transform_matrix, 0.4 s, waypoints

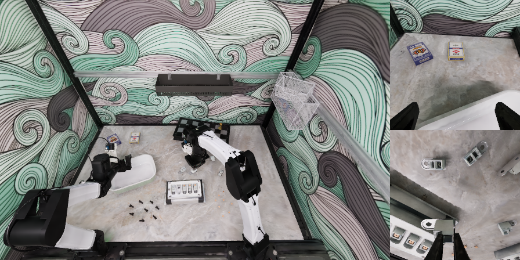R 342 -75 104, -2 9 -100, 59 -81 -9, 13. L 392 309 114, 90 1 -43, 4 -100 5, 91. Camera -123 -65 854, 69 -1 -72, 0 -100 1
right matrix: 0.810 0.586 -0.025 0.342 0.586 -0.806 0.088 -0.075 0.032 -0.085 -0.996 0.104; gripper: 0.013
left matrix: 0.432 0.039 0.901 0.392 0.062 -0.998 0.013 0.309 0.900 0.050 -0.434 0.114; gripper: 0.091

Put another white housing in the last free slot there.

right matrix: 0.507 0.862 -0.016 0.307 0.849 -0.497 0.178 -0.039 0.145 -0.104 -0.984 0.150; gripper: 0.000
left matrix: 0.432 0.038 0.901 0.392 0.062 -0.998 0.013 0.309 0.900 0.050 -0.433 0.114
